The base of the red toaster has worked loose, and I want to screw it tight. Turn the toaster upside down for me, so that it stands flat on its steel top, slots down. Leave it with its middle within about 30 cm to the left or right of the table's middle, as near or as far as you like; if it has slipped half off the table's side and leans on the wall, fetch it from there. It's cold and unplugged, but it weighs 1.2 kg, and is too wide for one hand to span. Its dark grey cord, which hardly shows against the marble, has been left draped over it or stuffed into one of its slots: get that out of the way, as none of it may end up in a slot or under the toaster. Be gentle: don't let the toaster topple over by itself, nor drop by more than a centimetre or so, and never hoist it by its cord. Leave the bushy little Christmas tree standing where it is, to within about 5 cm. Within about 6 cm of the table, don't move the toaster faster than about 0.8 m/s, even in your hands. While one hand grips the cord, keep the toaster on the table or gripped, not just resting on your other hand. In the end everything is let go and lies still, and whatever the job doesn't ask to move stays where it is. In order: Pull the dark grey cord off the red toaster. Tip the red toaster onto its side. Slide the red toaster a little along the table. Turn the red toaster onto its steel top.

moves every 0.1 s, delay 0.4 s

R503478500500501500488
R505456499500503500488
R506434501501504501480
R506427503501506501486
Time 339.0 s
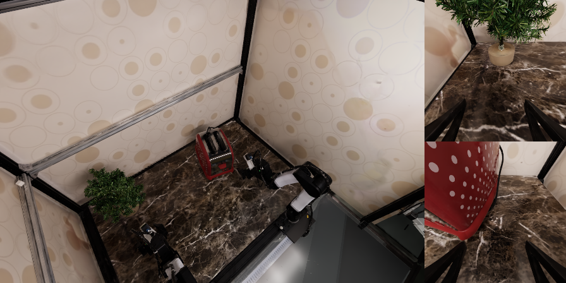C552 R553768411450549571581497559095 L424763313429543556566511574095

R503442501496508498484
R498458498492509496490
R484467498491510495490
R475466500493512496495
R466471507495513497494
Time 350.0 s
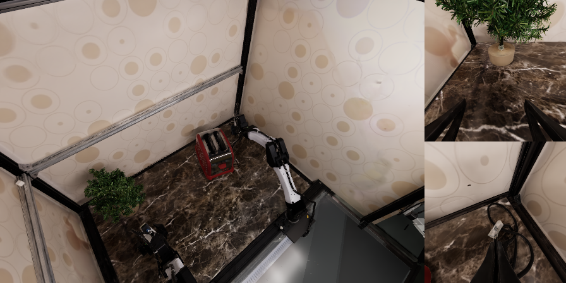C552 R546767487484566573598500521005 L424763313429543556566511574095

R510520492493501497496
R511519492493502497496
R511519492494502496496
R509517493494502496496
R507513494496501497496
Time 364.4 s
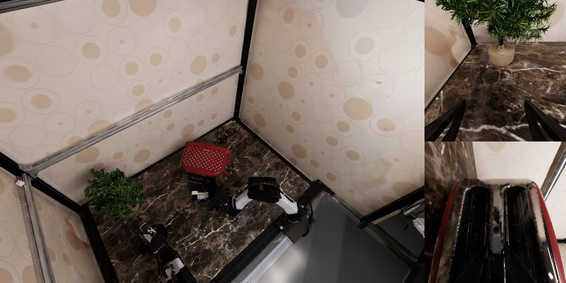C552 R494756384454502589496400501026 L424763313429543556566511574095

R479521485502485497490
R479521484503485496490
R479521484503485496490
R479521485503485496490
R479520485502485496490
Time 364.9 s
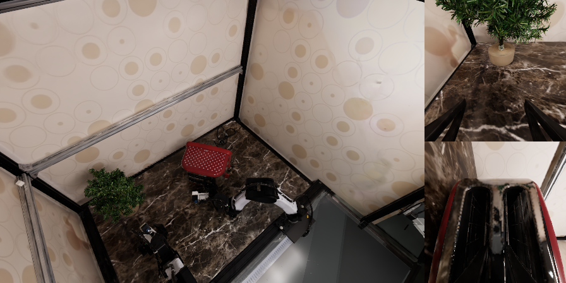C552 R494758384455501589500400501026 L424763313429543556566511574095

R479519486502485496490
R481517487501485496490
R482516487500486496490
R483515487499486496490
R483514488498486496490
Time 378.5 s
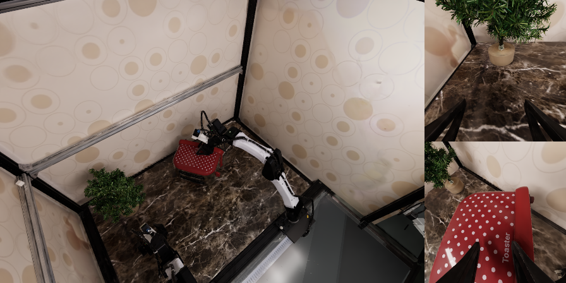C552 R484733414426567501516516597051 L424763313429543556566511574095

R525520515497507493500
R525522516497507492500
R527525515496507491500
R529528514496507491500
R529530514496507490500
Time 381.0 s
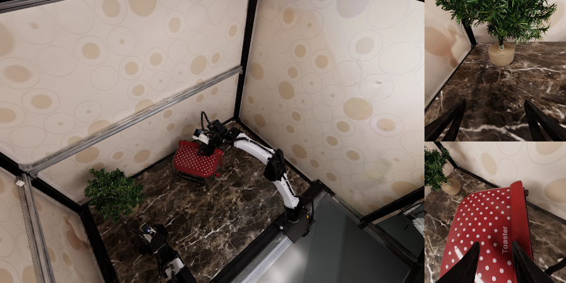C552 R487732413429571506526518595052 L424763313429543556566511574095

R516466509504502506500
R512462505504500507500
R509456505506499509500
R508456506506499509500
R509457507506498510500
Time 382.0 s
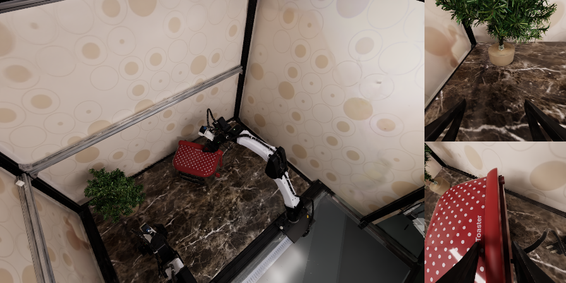C552 R494737421432573509534520592052 L424763313429543556566511574095

R507454503507499508500
R507455503507499508500
R505458502507499508500
R502466500505499506500
R497480496503498504500
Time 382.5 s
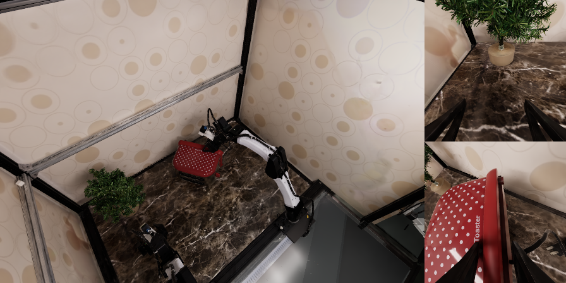C552 R494737422431572509533520592052 L424763313429543556566511574095

R493494495501498502500
R495502496
R497503498
R497503498
R497503499
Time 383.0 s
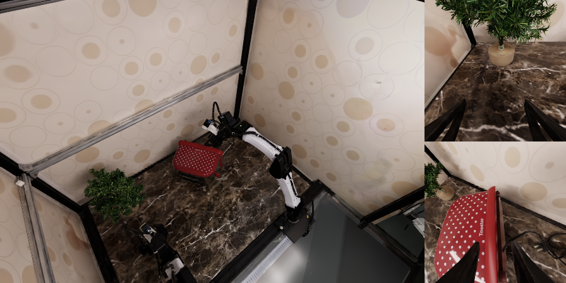C552 R497725424427567514533516593052 L424763313429543556566511574095

R497503499
R498504499
R498504499
R499504499
R499504500
R500504500
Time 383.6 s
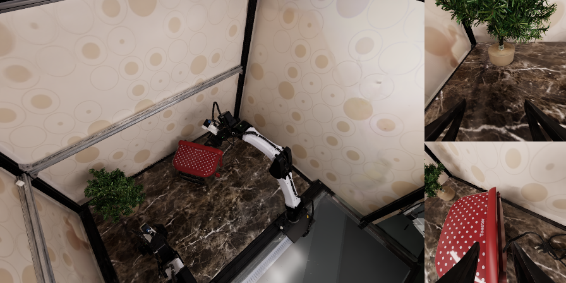C552 R497725424427567514532516593052 L424763313429543556566511574095

R500504500
R500504500
R500504500
R500504500
R500504500
R492511500
R483518499501500500500
R477525499502500500507
R475528501502501500507
R482525505502503500500
R489521509502504500500
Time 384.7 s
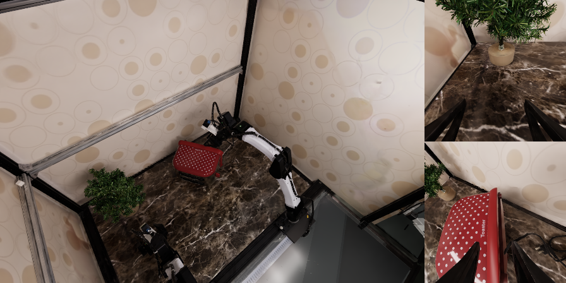C552 R495725423426566513531516594052 L424763313429543556566511574095

R496518510502504500500
R498516510502503501500
R502517508502503500500
R505516506
R510517504500503498500
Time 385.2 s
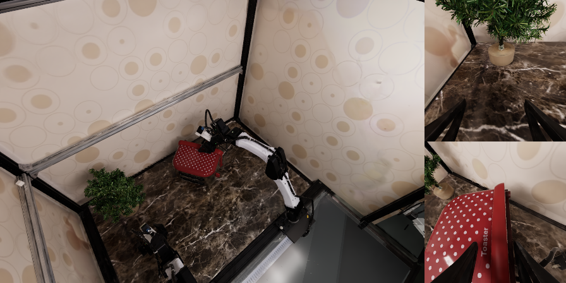C552 R488735421426567512530515594058 L424763313429543556566511574095

R512517503500503496500
R513520503499503495500
R514523502498503494500
R516525502497503493500
R517528501497503493500
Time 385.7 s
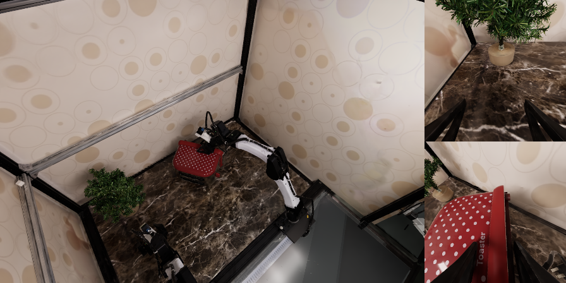C552 R486737422423562514528514595058 L424763313429543556566511574095

R517529499496503492500
R517529499496503491500
R516529499495503490500
R516529499494503490500
R516529499494503490500
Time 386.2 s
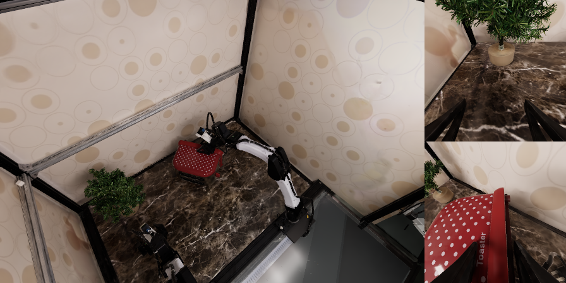C552 R486737422421559515528513595058 L424763313429543556566511574095

R517529499494503490500
R516528499494503490500
R516529499494502490500
R516529499494503490500
R516529499494503490460
R516528499494503490460
R517530501495504489461
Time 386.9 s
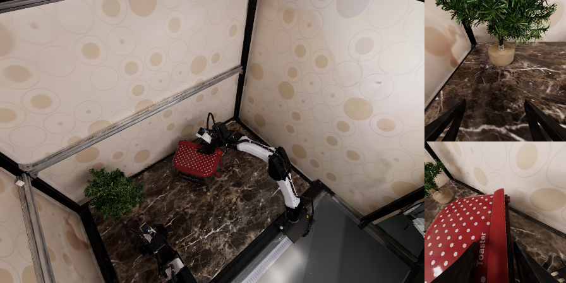C552 R486737422420558516528512595058 L424763313429543556566511574095

R519530500494503488476
R519530499494502488476
R517529496494502489476
R516528496494502489490
R516528496494502489490
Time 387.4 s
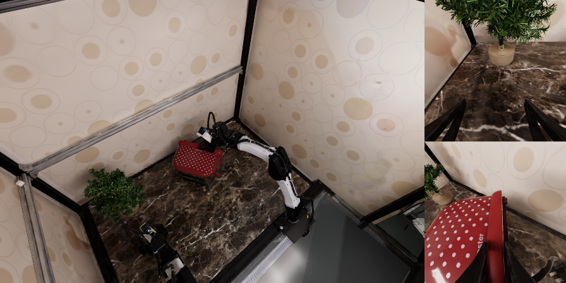C552 R486736423419557517528512595026 L424763313429543556566511574095

R516529496494502489490
R516528497494502489490
R516528497494502489490
R516528497494502489490
R516528496494502489490
R516528496494502489490
R509513498495502494490
R501499500497503499490
R500494495497503498490
R500489491497503498490
R502489493497503498490
R502490494496503498490
R502490495496503499490
R502490495496503499490
R502490495496502500490
R502490495496502500490
R501490496497502500490
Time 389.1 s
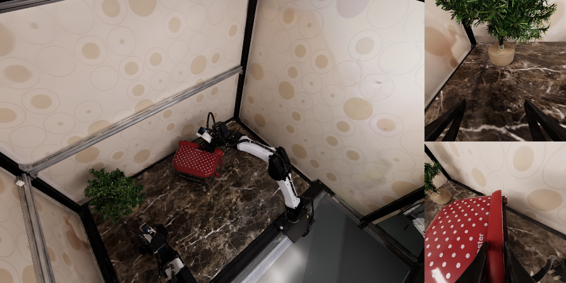C552 R486736423421558518530511595026 L424763313429543556566511574095

R501490496497502501490
R500490497497501502490
R500490498497501502490
R500490498498500503490
R499490498499500503490
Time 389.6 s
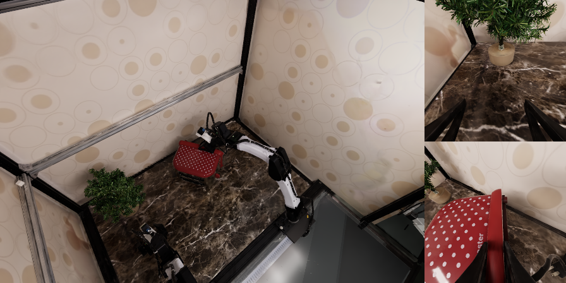C552 R487736422422560519531511594025 L424763313429543556566511574095

R498490498499499503490
R498491498499499503490
R498491498500499503490
R498491498500498503490
R497491498501498503490
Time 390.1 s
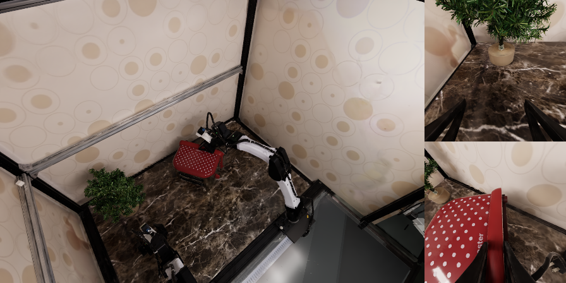C552 R487736422424562519533512594025 L424763313429543556566511574095

R497487492507498501490 L497499493
R496482485514498499490 L495498487500499500500
R493477476519498497490 L493496482
R489471469524498496490 L494496479500498500500
R484466465529496495490 L495497480
R481461466535496496490 L497499481
R485463480532496498490 L499501486498501499500
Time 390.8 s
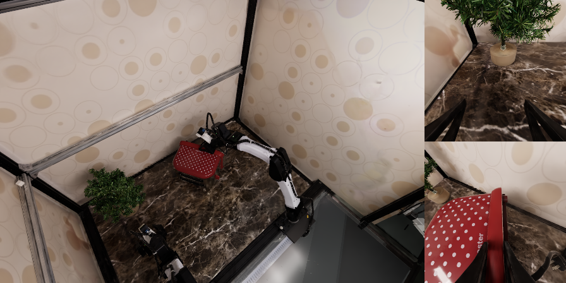C552 R488736420425563520534511593025 L423762311428543555565511576095

R487464484535497498490 L500501487
R486464487537498497490 L499501486498501499500
R488465493537500498490 L499502486
R485468487539499497490 L499501485499500499500
R484472484540499496490 L499501485
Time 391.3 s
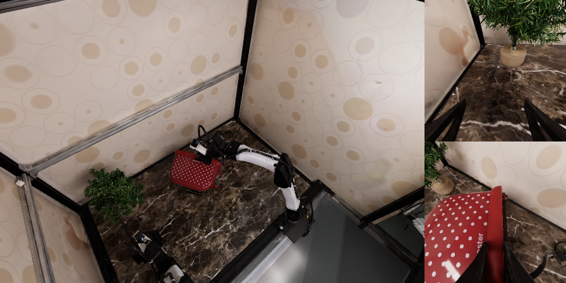C552 R483732401430567525531496595025 L419760304426542553562511578095

R485477489537499496490 L499501486
R483482486538499495490 L499501486499500499500
R482486483539500495490 L500501487
R484490487536501495490 L500501487
R483495484536502494490 L501502491
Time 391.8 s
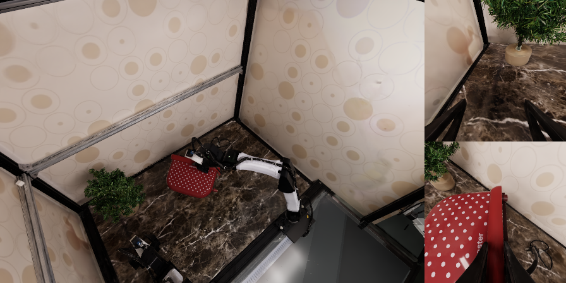C552 R480726389432563538528474593025 L417759298425542551560511579095

R482501483536503493490 L504503497
R484503489534504494490 L505504499
R482509487535504493490 L505504499
R481514486536505492490 L504504499
R482515491533506493490 L504503498
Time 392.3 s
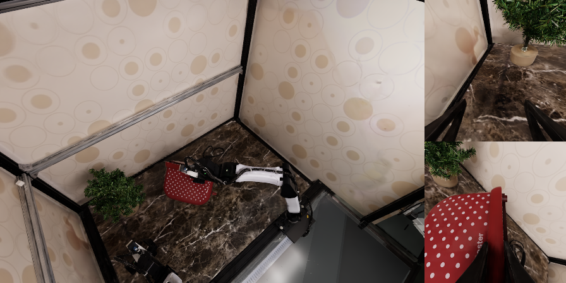C552 R475722375433555549521451585025 L415758294424542550559511580095

R482521490534507493490 L503502499
R483527490534508492490 L502501499
R486527496531508493490
R487533495531509492490
R488538492531509491490
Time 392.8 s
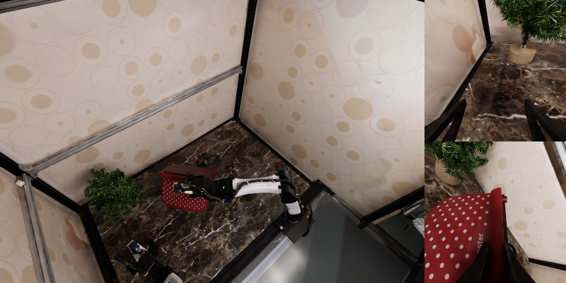C552 R470721361432545558514431571025 L416759294426543551560511579095

R488543492531509490490
R491546494529510490490
R496544501525510490490
R499544507521511491490
R501544511519511491490
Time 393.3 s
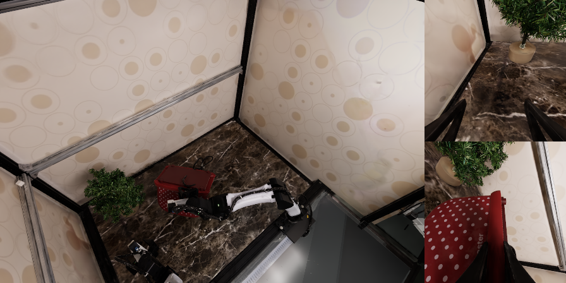C552 R465724349432531566511415552025 L416759294426543551561511579095

R501545513517511491490
R503544513516510491490
R504545513515510490490
R505545514514510490490
R506545514513511490490
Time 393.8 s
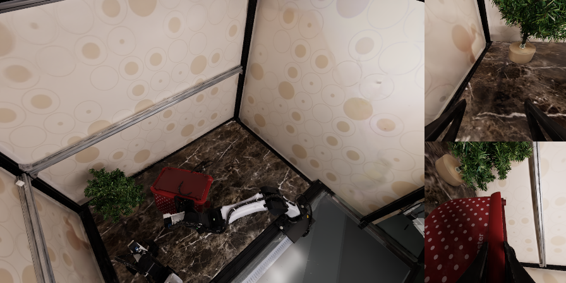C552 R461728341432520570509407535025 L416759294426543551561511579095

R507546515512511490490
R507546515512511490490
R508545517511511491490
R508544519509511491490
R509542520508511491490
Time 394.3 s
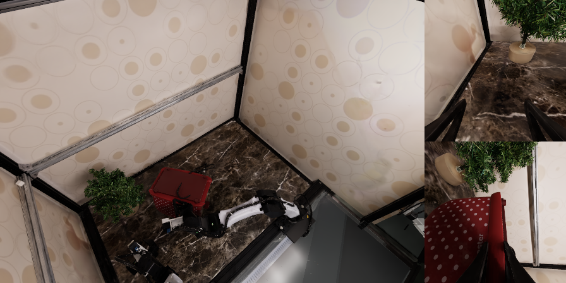C552 R459730339432515572508404528025 L416759294426543551561511579095

R509542520508511491490
R509542520508511491490
R509542520508511491490
R509540520507510491490
R510540519506510491490
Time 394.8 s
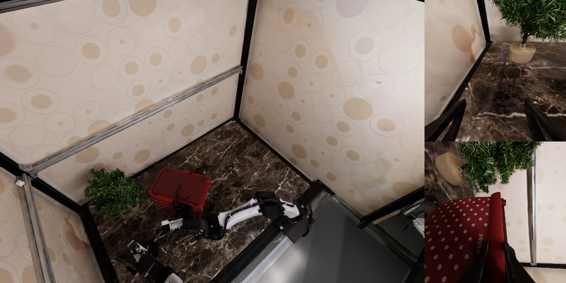C552 R459731338432513572508404525025 L416759294426543551561511579095

R510538518506509490490
R510536517504509490490
R510533516503508491490
R510531516502508492490
R510530516502508492490
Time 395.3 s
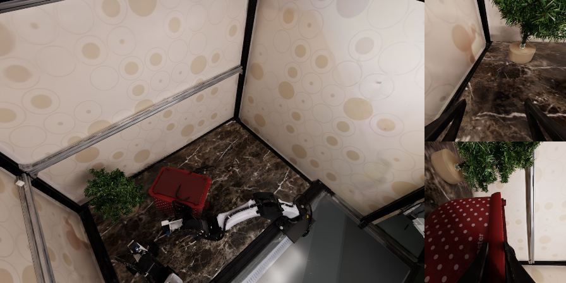C552 R459733338433510574509403521025 L416759294426543551561511579095

R510529516501508492490
R510529515501508492490
R510529515501508492490
R507528511502507492490 L505496486500499498500
R503528507503506491490 L510492473500498495500
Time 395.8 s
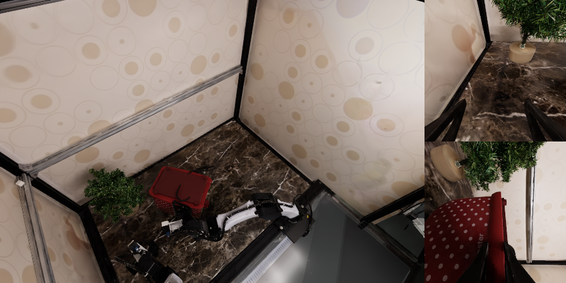C552 R459734338433509574508402519025 L416759294426543551561511579095

R503527507503506491490 L511493475499498494500
R501526503504504491490 L516498475498500491500
R499524499504503492490 L521508472496502487500
R500522499503503492490 L518510475496502487500
R498520497503503493490 L520508477497503488500
R499517496502503495490 L521510481497504487500
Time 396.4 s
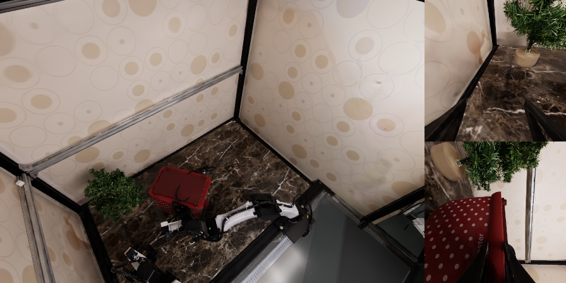C552 R458735338434509575507402517025 L417753286423541549557509582095

R498515495502502495490 L520505479498503488500
R500513497501502496490 L515502489499504491500
R500511498500502498490 L513500494499505492500
R501509498 L511498495499505493500
R500509497500502498490 L509494493500504495500
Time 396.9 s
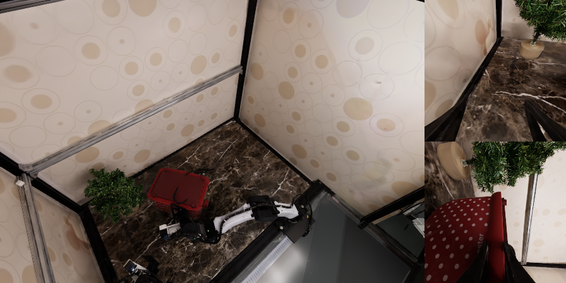C552 R456738336434508574501401512025 L422753274425549545554505584095

R500509497 L507491495500504496500
R500509497 L507492497500504496500
R500508496 L507493498500504497500
R499508496 L506493497501503497500
R499508496500501498490 L506492497501503497500
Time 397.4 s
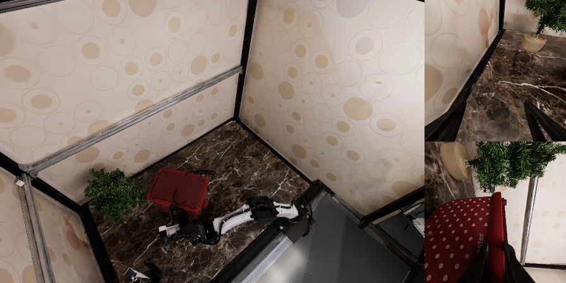C552 R455739336434508574500401511025 L425753268429555544554502584095

R500508495 L504492499501503498500
R500507495 L503491502501504499500
R500507496 L502492504501504500500
R500507496 L501492505501504500500
R500507496 L500492505501503500500
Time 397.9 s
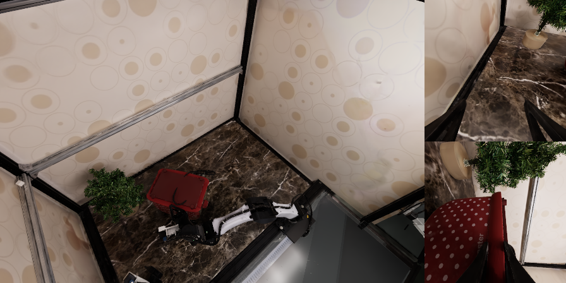C552 R455739336434508575500401511025 L427753265431558543553500585095

R500507496 L500491504
R500507496 L500493503
R500507496 L501497503
R500507496 L501501501
R500507496
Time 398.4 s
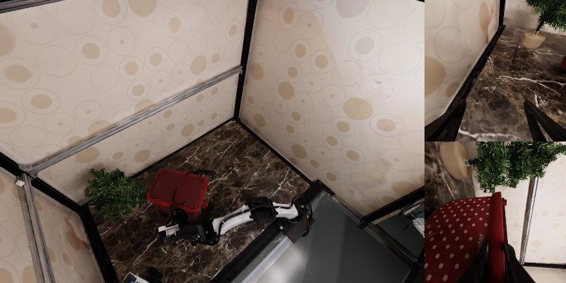C552 R455739336434508575500401510025 L428752265432558545555499584095

R500507496
R500507496
R500507496
R501502497500501498514
R501497498500500498514
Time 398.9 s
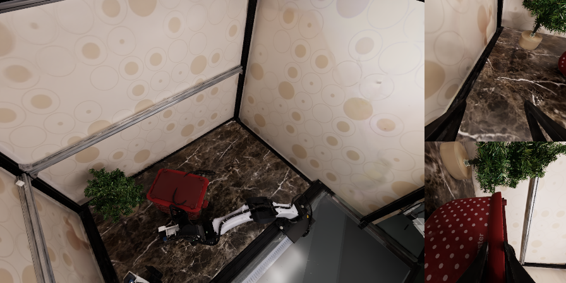C552 R455739336434508575500401510025 L428751265433558546556499583095

R501497497500501498512
R501489495
R502486486502501499505
R502485478503501498505
R504480472501501499507
R506474469499501501505
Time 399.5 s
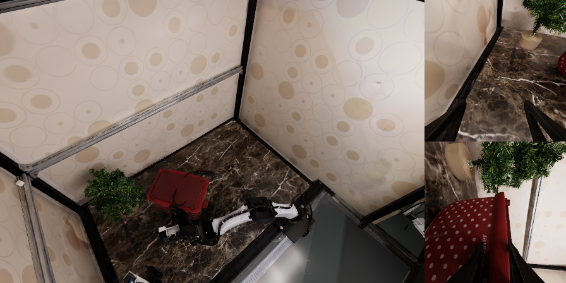C552 R454742336434510574500401513037 L428751265433558546556499583095

R512460468492499504500
R518445471486497507500
R524432477481496509500
R528418479477495512500
R537418492474495514506
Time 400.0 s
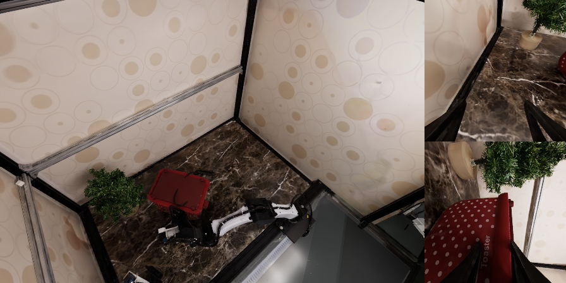C552 R455743334436512576498401515046 L428751265433558546556499583095

R546427502472494515506
R556441514470494514510
R559452522470494514507
R558456528469494515511
R557456528469493516508
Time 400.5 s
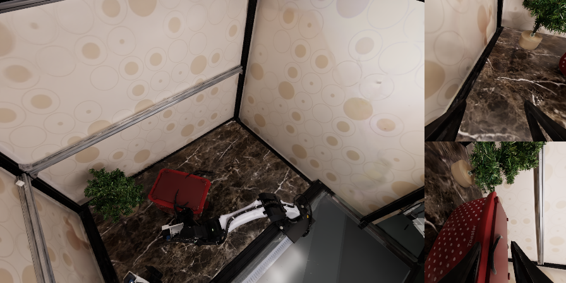C552 R463729331433525569506408539050 L428751265433558546556499583095

R555457524470492516509
R554460521471491517505
R554471521473490515500
R554482521476490514500
R553488520477489513500
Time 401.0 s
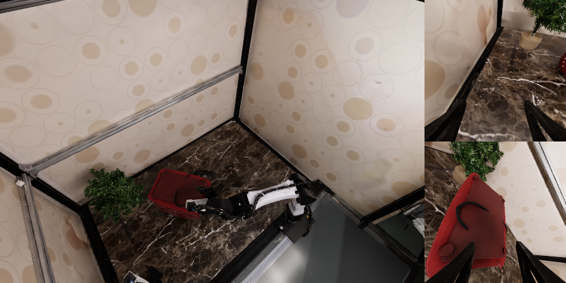C552 R487719346428540556517432571067 L428751265433558546556499583095

R551489518479488514500
R549486518479488515500
R548485517480487516500
R546485515481486516500
R546488512482484516500
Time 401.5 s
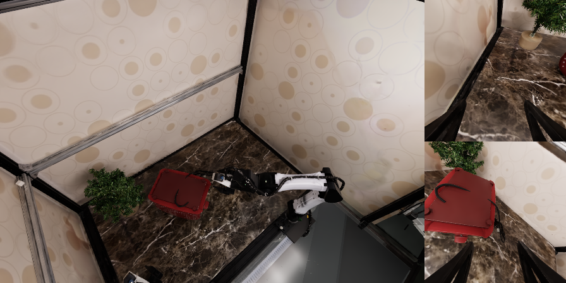C552 R511719364422548540525465590070 L428751265433558546556499583095

R527485496489483512500
R508481481497483509500
R493478470503483507500
R493478475506487506500
R495479481507491505500
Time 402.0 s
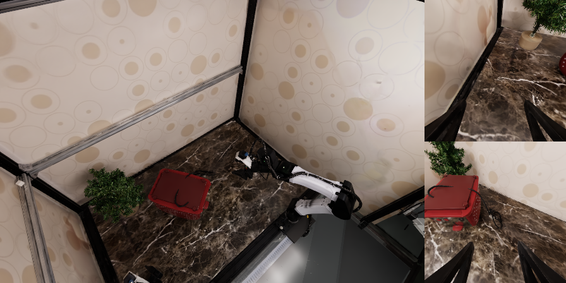C552 R534723384416546529532499595070 L428751265433558546556499583095

R496480483508492504500
R498482488507494504500
R499487494506497502500
R500492499504499501500
R499495501503500500500
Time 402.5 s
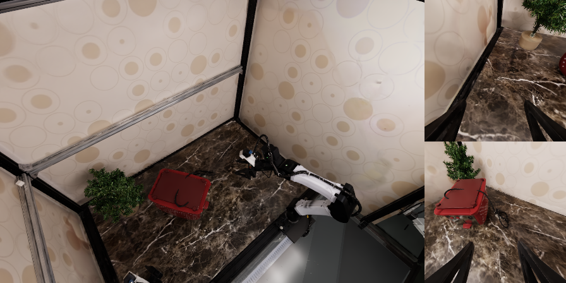C552 R535722380411543517523507597070 L428751265433558546556499583095

R500495502
R500495502
R500497502
R500499502
R500500502
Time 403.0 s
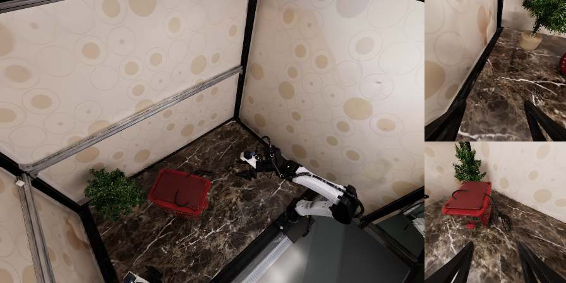C552 R535719377410540515518503598070 L428751265433558546556499583095

hold
hold
hold
hold
hold
